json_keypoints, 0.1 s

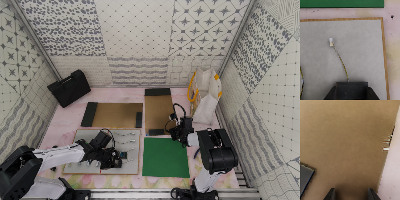R 365 -227 15, 62 27 -74, 42 -91 1, 41. L 157 88 29, -3 -54 -84, -100 5 1, 38. Camera -116 -79 896, 63 0 -77, 0 -100 0
{"right": {"points": [290.8, -260.0, 104.0, 352.0, -199.2, 15.1, 377.7, -254.8, 15.9]}, "left": {"points": [160.9, 153.2, 130.1, 128.2, 89.7, 29.3, 186.0, 86.9, 29.0]}}

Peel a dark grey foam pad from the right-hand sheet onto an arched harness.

{"right": {"points": [287.1, -259.6, 97.4, 343.8, -200.0, 4.8, 369.5, -255.9, 5.0]}, "left": {"points": [161.1, 153.5, 131.0, 131.8, 89.7, 30.3, 184.2, 87.4, 30.2]}}
